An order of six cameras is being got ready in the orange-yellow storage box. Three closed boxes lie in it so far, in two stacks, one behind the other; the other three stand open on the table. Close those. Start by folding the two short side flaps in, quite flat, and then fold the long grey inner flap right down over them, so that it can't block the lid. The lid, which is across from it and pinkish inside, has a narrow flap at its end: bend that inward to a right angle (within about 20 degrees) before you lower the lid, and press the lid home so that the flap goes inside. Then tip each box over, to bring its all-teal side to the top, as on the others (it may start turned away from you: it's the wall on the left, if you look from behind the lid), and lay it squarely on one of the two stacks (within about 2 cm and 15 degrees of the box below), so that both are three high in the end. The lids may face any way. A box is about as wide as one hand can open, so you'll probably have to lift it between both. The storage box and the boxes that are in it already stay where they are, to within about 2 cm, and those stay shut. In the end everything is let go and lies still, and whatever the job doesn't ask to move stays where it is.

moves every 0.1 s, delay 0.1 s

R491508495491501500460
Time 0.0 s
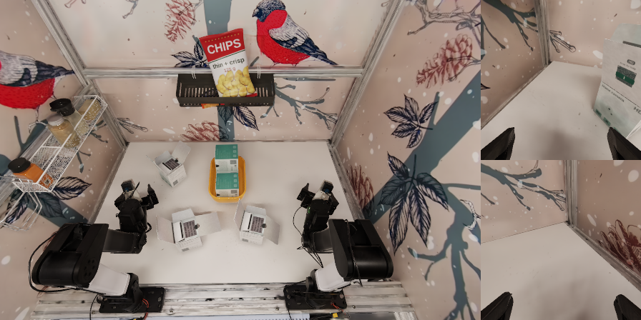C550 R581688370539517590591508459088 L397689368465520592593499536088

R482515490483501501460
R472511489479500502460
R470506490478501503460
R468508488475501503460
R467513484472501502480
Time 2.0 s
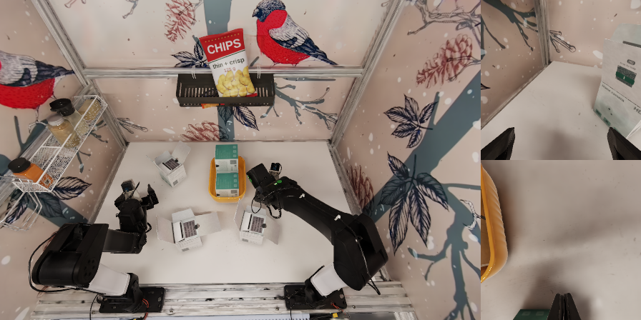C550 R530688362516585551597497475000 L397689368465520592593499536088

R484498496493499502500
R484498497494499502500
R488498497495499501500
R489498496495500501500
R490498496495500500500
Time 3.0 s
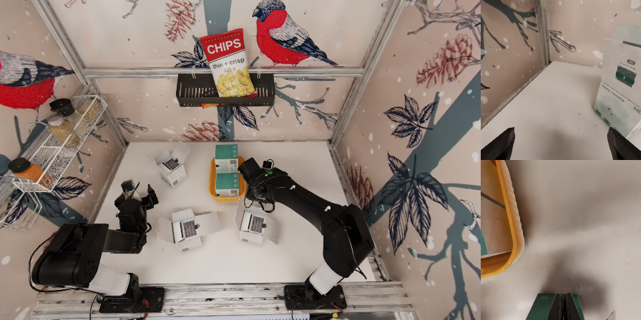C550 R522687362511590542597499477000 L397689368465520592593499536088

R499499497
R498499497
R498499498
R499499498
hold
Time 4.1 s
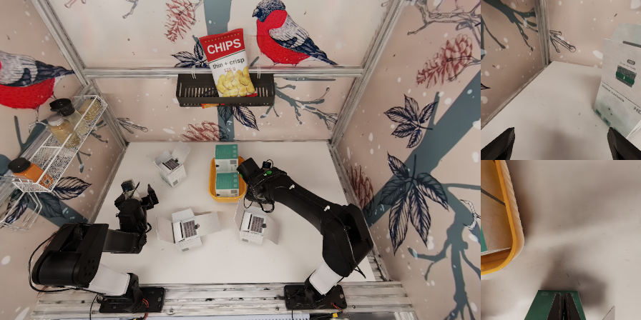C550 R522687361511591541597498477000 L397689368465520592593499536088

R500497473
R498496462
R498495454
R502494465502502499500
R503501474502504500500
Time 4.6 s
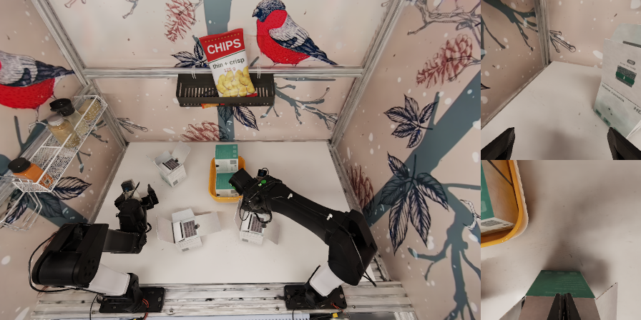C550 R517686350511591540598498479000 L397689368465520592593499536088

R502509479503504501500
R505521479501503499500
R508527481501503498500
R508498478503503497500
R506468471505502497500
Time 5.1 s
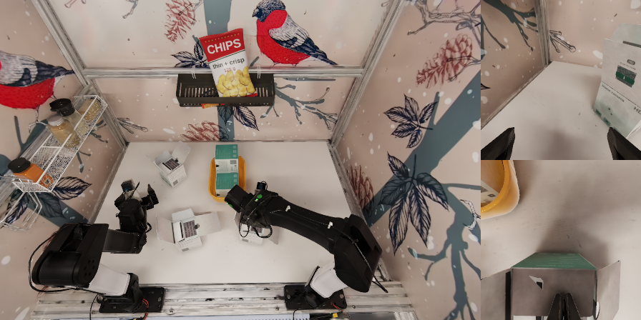C550 R517692340514591538597495478000 L397689368465520592593499536088

R500449462508501498500
R501444458511502499500
R505463459510504499500
R509480463509506498500
R507500474508507499500
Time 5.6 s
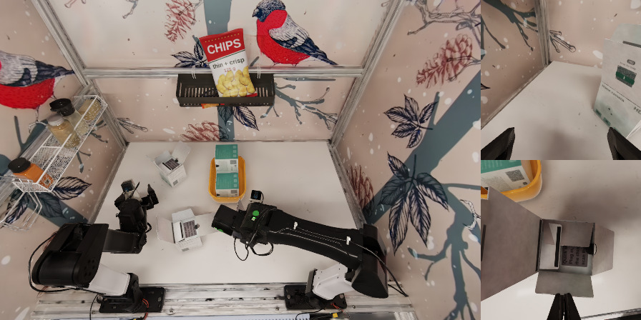C550 R511678326509588547598499483000 L397689368465520592593499536088

R502510483508507501500
R502526496507507501500
R502538504505506500500
R501534508504504500500
R503516522504503501500
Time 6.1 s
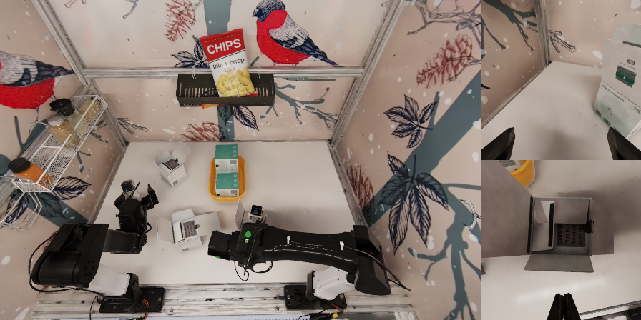C550 R510685317512585551598499478000 L397689368465520592593499536088

R507499535504502501500
R512493540504501500500
R513499537503499498500
R510505533503496499500
R512513525503496497500
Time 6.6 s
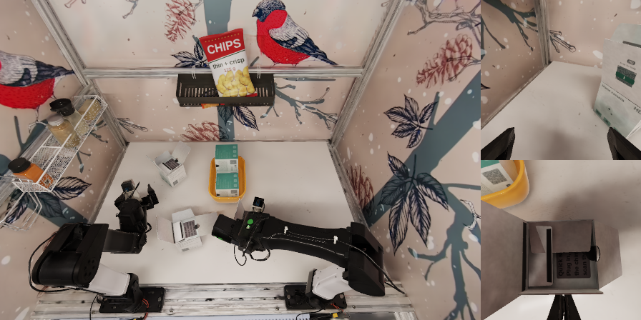C550 R512687328514585551596501473000 L397689368465520592593499536088

R516521517503497494500
R515506499508497490500
R515489487514498488500
R512485478518499488500
R515488475518501490500
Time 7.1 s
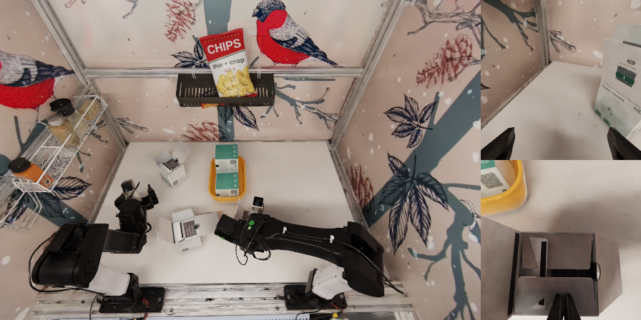C550 R514691331516582556597497476000 L397689368465520592593499536088

R517503478518504493500
R519518480517505495500
R521532487516505496500
R521537494516504499500
R516531501514504502500
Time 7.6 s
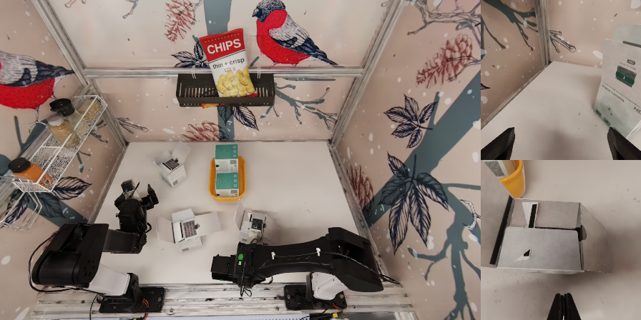C550 R516696318521568570597492478000 L397689368465520592593499536088

R515529508515502505500
R513525513516501506500
R514523515515500505500
R513515516514500502500
R513508516512500501500
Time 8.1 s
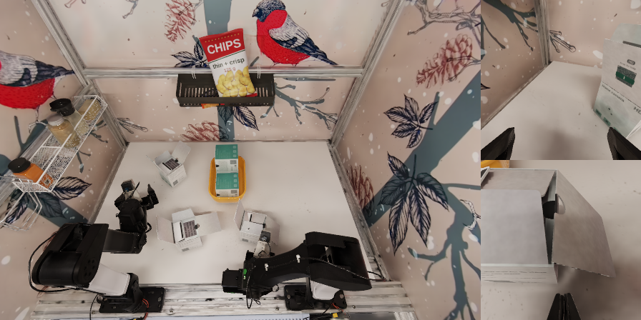C550 R522708319521558578597498476000 L397689368465520592593499536088

R514503515510501499500
R516502514508501497500
R516501512507500496500
R517501510506499495500
R517501509506499494500
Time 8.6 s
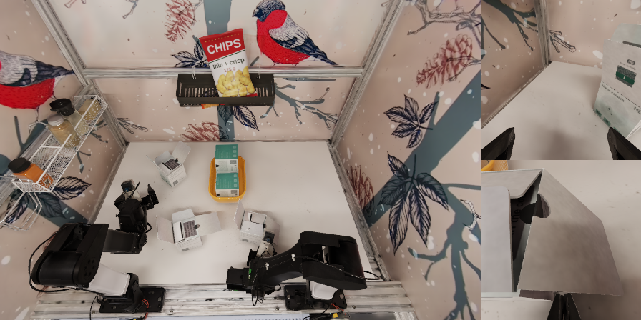C550 R525711323520553582597503474000 L397689368465520592593499536088

R515500509506499494500
R515500509506500495500
R514499507505500494500
R513499505504500494500
R511498504503500495500
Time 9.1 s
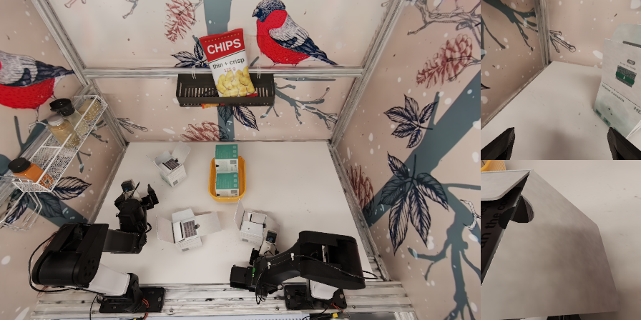C550 R527712325520550584597503475000 L397689368465520592593499536088

R512498504503500495500
R512498503503500494500
R513497503503500494500
R510497502502500495500
R508498502501500496500
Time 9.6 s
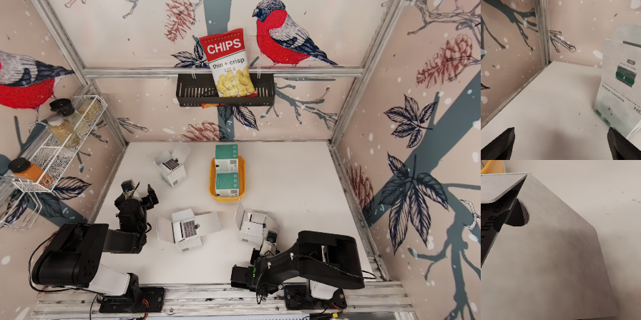C550 R528712325521548585597502475000 L397689368465520592593499536088

R504498501
R502499500
hold
hold
hold
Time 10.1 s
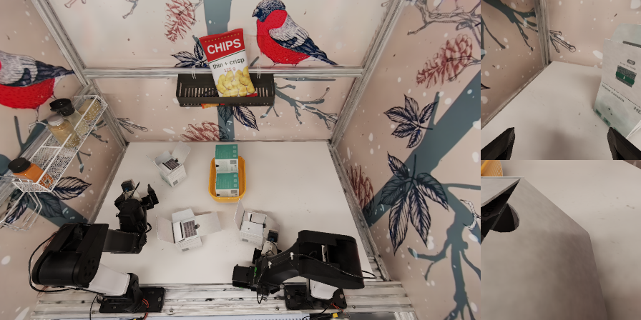C550 R530712326523547585597498475000 L397689368465520592593499536088

hold
hold
R516482496499499498500
R533464493499499495500
R537451492499499495500
R534449492498499493500
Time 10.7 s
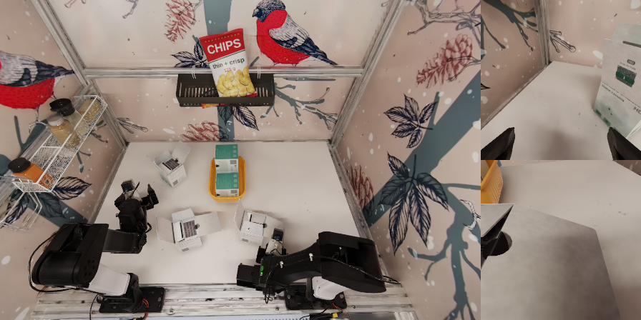C550 R534704325521547586597502475000 L397689368465520592593499536088

R520451495498499491500
R506449498498499493500
R486451502499500495500
R474454505499500497500
R465468507
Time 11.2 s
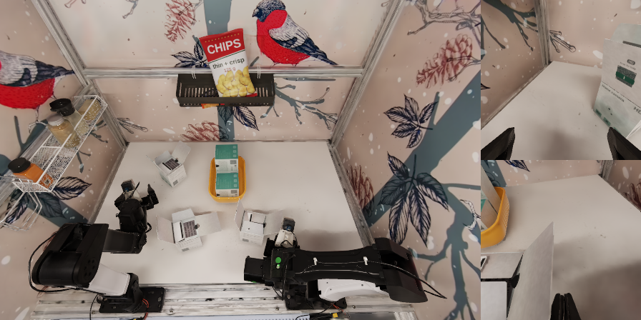C550 R536684325521547586597502475000 L397689368465520592593499536088

R461480509500499499500
R462489509
R473494507
R473498507
R474502506
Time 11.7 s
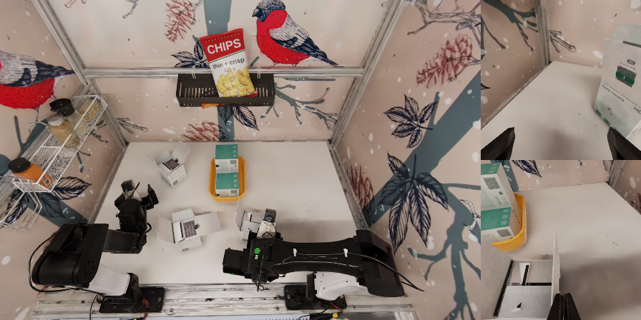C550 R523677327522547586597499476000 L397689368465520592593499536088

R472504507500500503500
R474504507501500504500
R480502506501501504500
R483504504501500503500
R484505504
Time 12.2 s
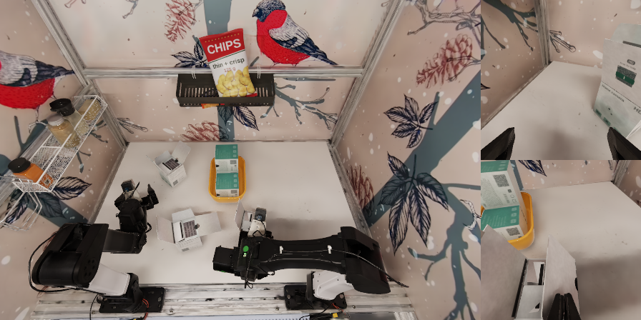C550 R517678329522547586597499476000 L397689368465520592593499536088

R486506504500500502500
R486506504
R486507504
R486506503500500502500
R488504503
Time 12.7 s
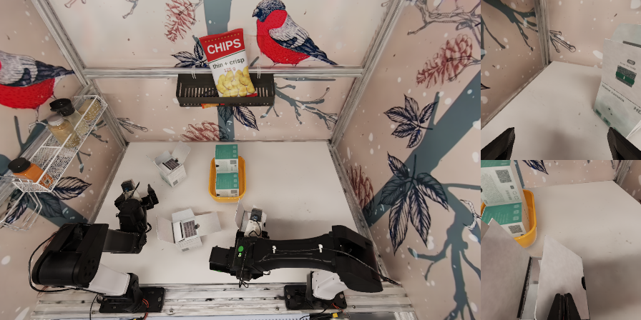C550 R514681329522547586597498476000 L397689368465520592593499536088

R490502503
R491501502
R491501502
R492500502
R492500502
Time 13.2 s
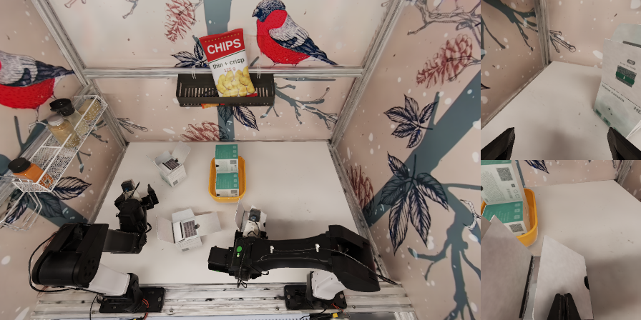C550 R513682330522547586597498477000 L397689368465520592593499536088

R493501502
R496501501
R498501500
hold
hold
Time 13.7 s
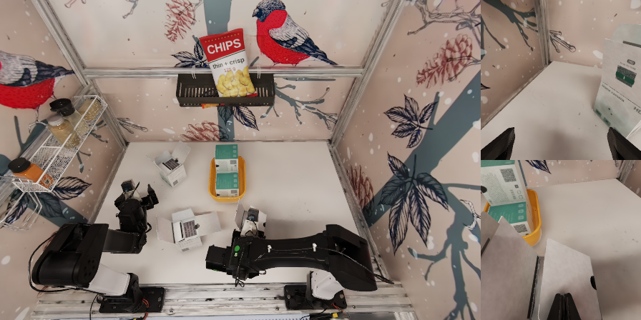C550 R512682330521547586597500476000 L397689368465520592593499536088

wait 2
R493513502500501501500
R486525504500501503500
R488531504500500501500
R494531503500500500500
R500521501
R502513500
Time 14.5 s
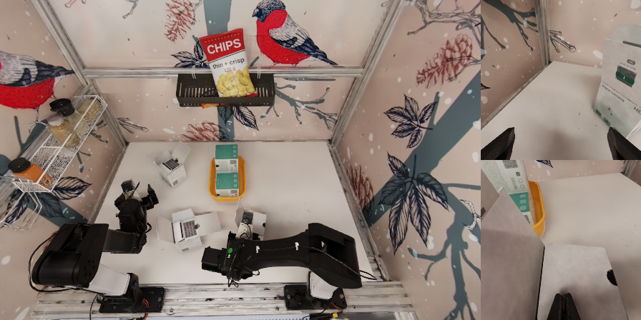C550 R508690331521547586597499476000 L397689368465520592593499536088

R503485505500496497500
R505462510500492494500
R505443515501489494500
R502431517502488495500
R495435519502487494500
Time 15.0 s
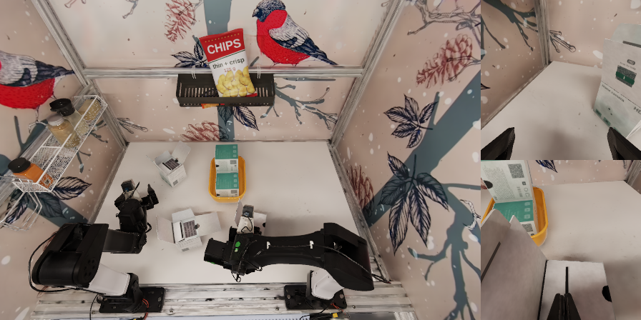C550 R509681335518547587598497482000 L397689368465520592593499536088

R490443521502487492500
R484460520502486492500
R481473517502486493500
R479482513502486496500
R481485509502489499500
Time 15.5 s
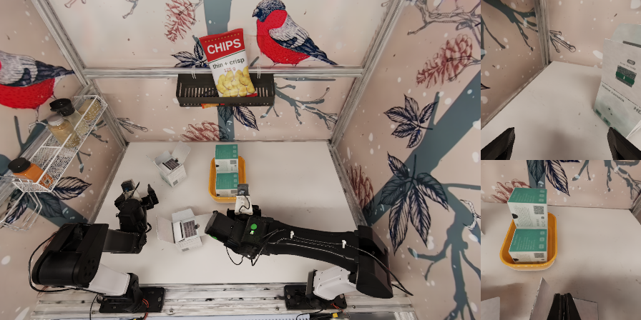C550 R505663343510543590599489494000 L397689368465520592593499536088

R482489507502490500500
R483493506501491499500
R485496506501491499500
R486499506501492499500
R486501506501492498500
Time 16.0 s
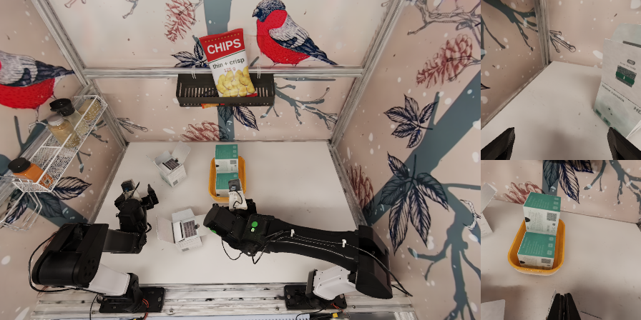C550 R500661346504541591598482504000 L397689368465520592593499536088

R487504505500493498500
R487507505500493497500
R489507503500494498500
R492506502500495500500
R494504501499496501500
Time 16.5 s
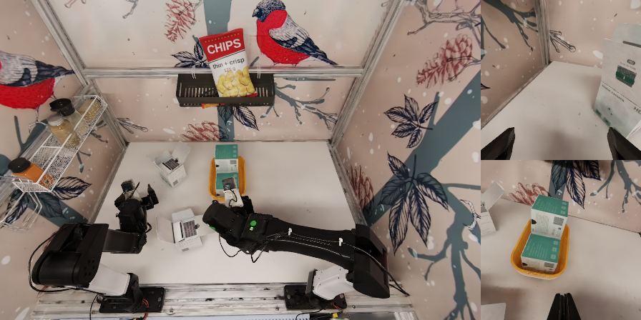C550 R497661348501539592597477509000 L397689368465520592593499536088

R495504500499497502500
R495504500499498503500
R495503499499498503500
R496503499499498503500
R497503499
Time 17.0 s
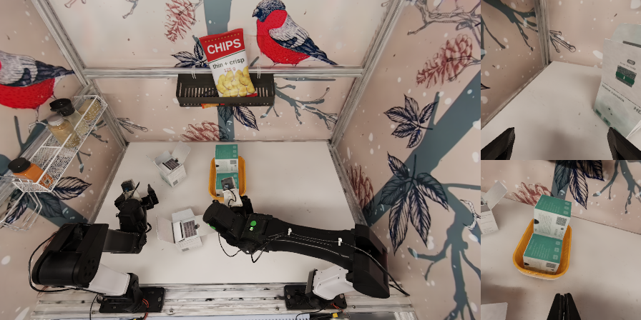C550 R497661348499540592597477511000 L397689368465520592593499536088

R499501500
R500499500
R500498500
R501498500
R501498500
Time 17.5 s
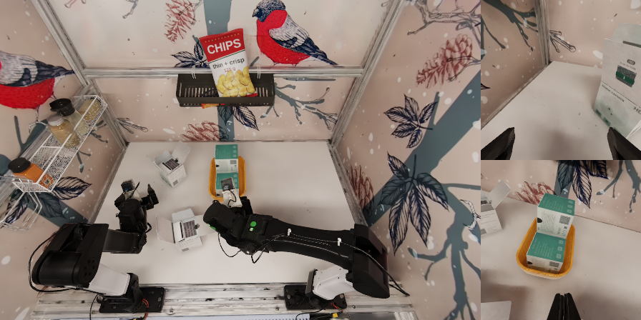C550 R496662348497540591597479513000 L397689368465520592593499536088

R501498500
hold
hold
R501498500
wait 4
R499498498501500501500
R498496497502499502500
R499507497
R501518498
R502523498
R500520499
R501515499501500499500
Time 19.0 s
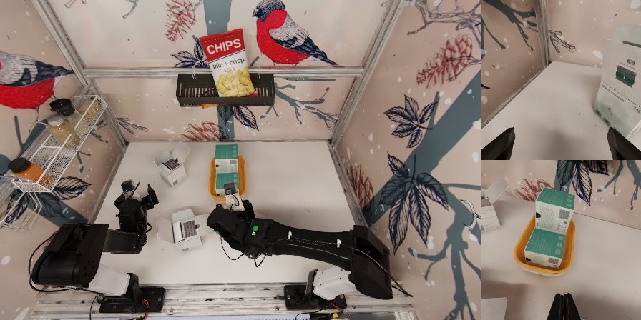C550 R497667347497540592597479513000 L397689368465520592593499536088

R504514499500501497500
R498500494500502496500
R492486489501503496500
R486480480501503496500
R483481474501503498500
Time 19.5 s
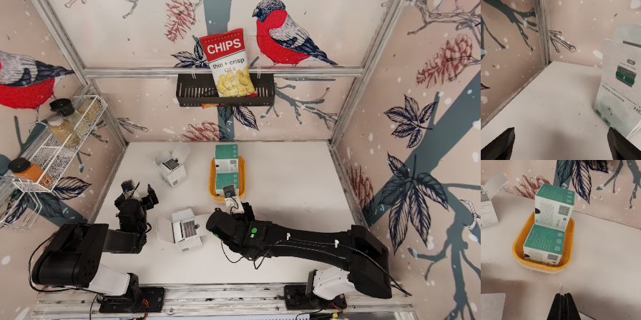C550 R496666345497540592597478512000 L397689368465520592593499536088

R489496466501504497500
R493509461501504497500
R499512472501504496500
R499518475501504498500
R498521476502504501500
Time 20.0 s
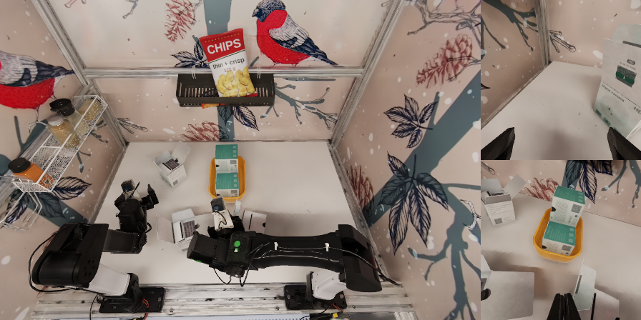C550 R490664333496540591597478514000 L397689368465520592593499536088

R495518479502503502500
R492523484502502503500
R493525493502502504500
R492527503502501504500
R489529510502499502500
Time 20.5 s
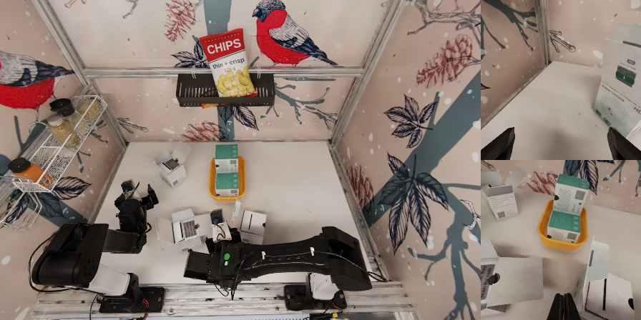C550 R488671327497541591598483511000 L397689368465520592593499536088

R489523525502498499500
R490520536502498496500
R505508525501497494500
R517499508500496493500
R528489493500496493500
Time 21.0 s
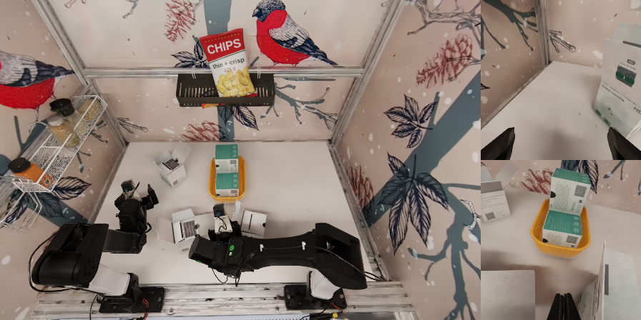C550 R489679336499539592598483509000 L397689368465520592593499536088

R525485491500497496500
R530491490500498496500
R535500489500498494500
R541510488500499495500
R541512488500499497500
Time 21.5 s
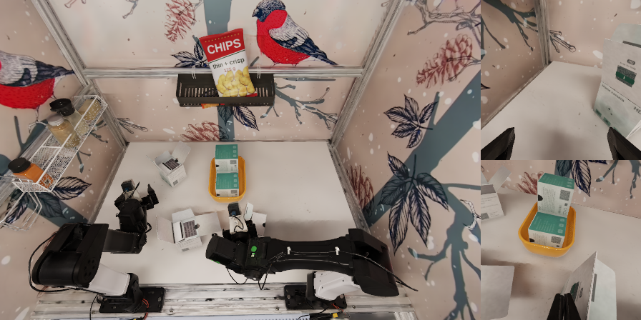C550 R501674334496539592598482511000 L397689368465520592593499536088

R536522489500499498500
R532531489500499499500
R519526492
R511528494
R506530496501499501500
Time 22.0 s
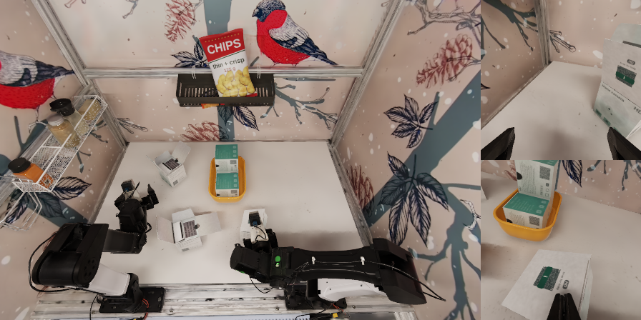C550 R516683331497540592597480512000 L397689368465520592593499536088

R505530496
R503515496499499498500
R499498496498498498500
R497494499491500501540
R495495502484502503540
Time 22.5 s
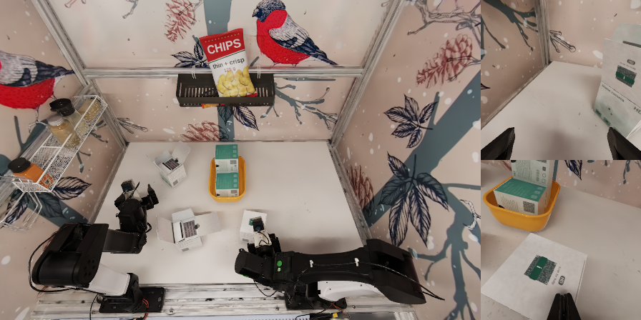C550 R519689330497541591597478513007 L397689368465520592593499536088

R495497505479504505540
R498502505476505505540
R499506503475505503540
R498508502474505503522
R497508501474506503506
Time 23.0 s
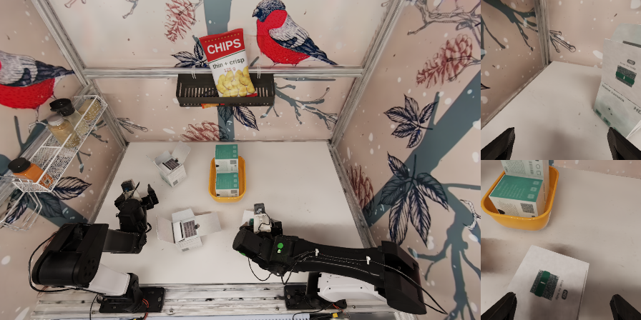C550 R517685334499559580599491508084 L397689368465520592593499536088

R498508501474506503500
R498507500474507503500
R498506500474507502500
R497506499473508502500
R498505498473508502500
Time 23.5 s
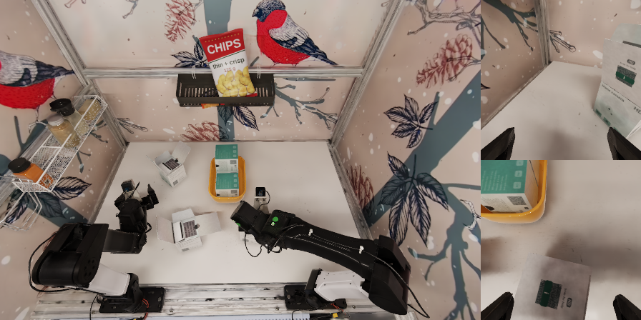C550 R517684339502579561600499499087 L397689368465520592593499536088

R499505497473509501500
R500505496473509501500
R499505497475509501500
R499505497478508500500
R499505496481507499500
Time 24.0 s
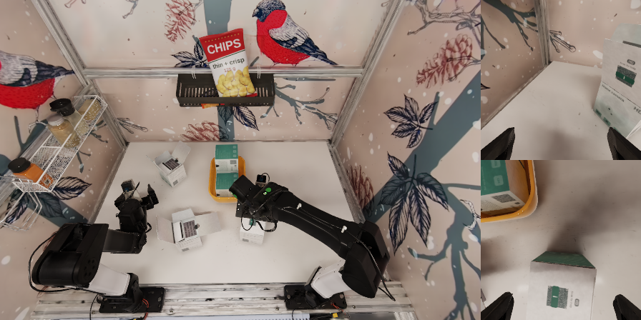C550 R516683343504592540599502487087 L397689368465520592593499536088

R499505494486505499500
R500509493490503498500
R501512493494502498500
R501514496496501498500
R501516498497501498500
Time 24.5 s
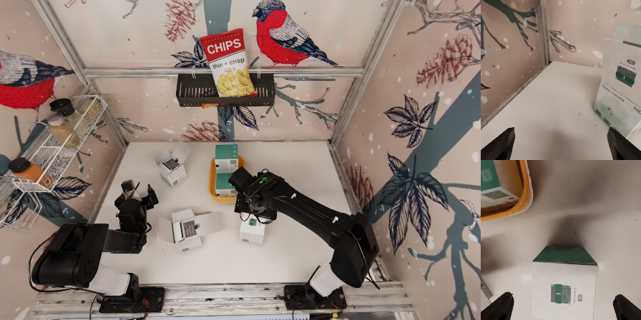C550 R515683343505596528598501481087 L397689368465520592593499536088

R501515498497501498500
R500512498497501498500
R500509498497501498500
R501509497497501498500
R501509497497501498500
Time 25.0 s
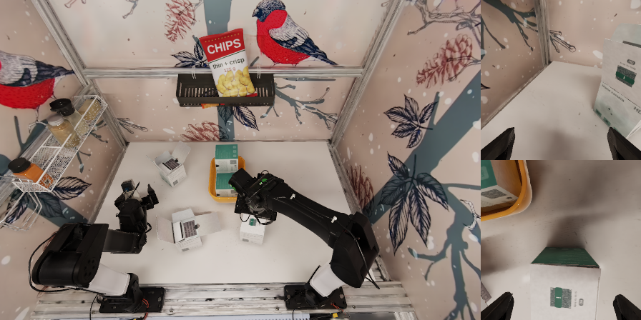C550 R515685343504596529598501481087 L397689368465520592593499536088

R501509497497501498500
R501509497497500498500
R501507497497500498500
R500503498
hold
hold
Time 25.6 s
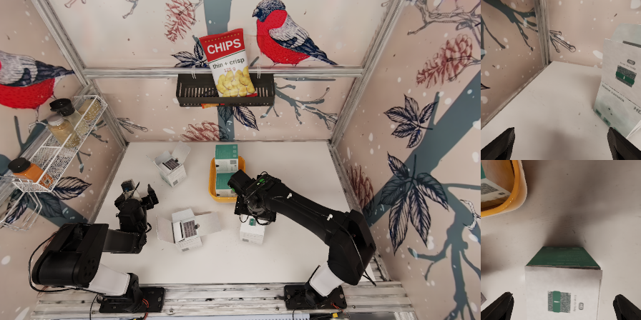C550 R515687343506596526598499480087 L397689368465520592593499536088

hold
hold
hold
hold
R499498501
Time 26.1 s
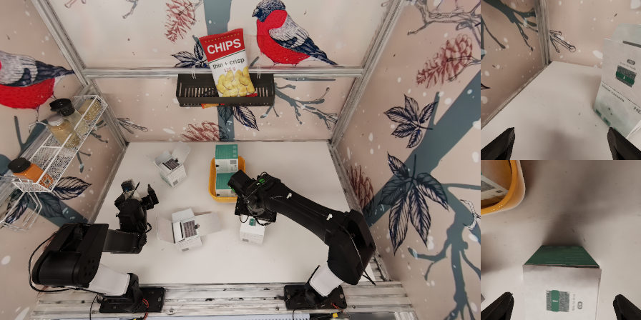C550 R516688343507597525598498480087 L397689368465520592593499536088

R499498501
R499498502
R499499501
hold
hold
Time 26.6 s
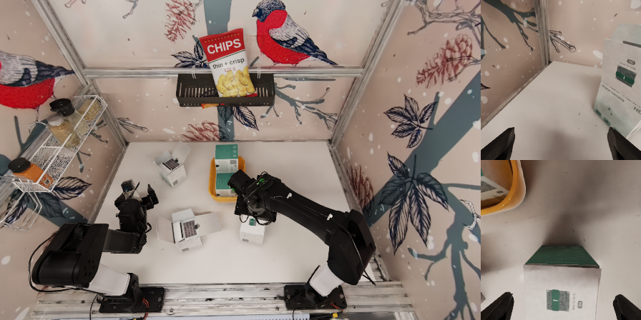C550 R516687343507597525598498480087 L397689368465520592593499536088

hold
R498505504501501501485
R495510507502501502485
R495517507502501501491
R497523504
R501522500499501499500
